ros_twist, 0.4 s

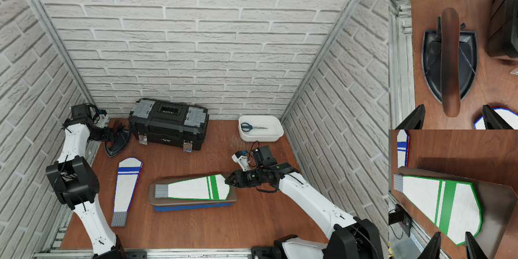R 256 -135 138, 16 65 -74, 22 -75 -62, 32. L 510 448 133, 46 -5 -89, -9 -100 1, 65. Camera -44 44 864, 63 -4 -78, -3 -100 2

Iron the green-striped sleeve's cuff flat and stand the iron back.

right_twist: {linear: {x: 0.000, y: 0.002, z: 0.000}, angular: {x: 0.00, y: 0.01, z: 0.00}}
right_gripper: {position: 0.019}
left_twist: {linear: {x: 0.000, y: 0.000, z: 0.001}, angular: {x: 0.00, y: 0.00, z: 0.00}}
left_gripper: {position: 0.065}
